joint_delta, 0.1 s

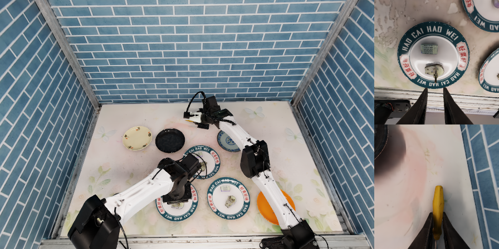R joints 21 168 159 -39 -14 -61, 632 -30 18, 52 45 -72, 85 -19 49, 16. L joints -48 92 68 -64 -1 -50, 192 95 91, 2 -1 -100, 3 -100 1, 28. Camera -78 74 899, 61 -5 -79, -10 -99 -1

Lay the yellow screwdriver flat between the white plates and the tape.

R501501504491500503489 L500500500500500500501
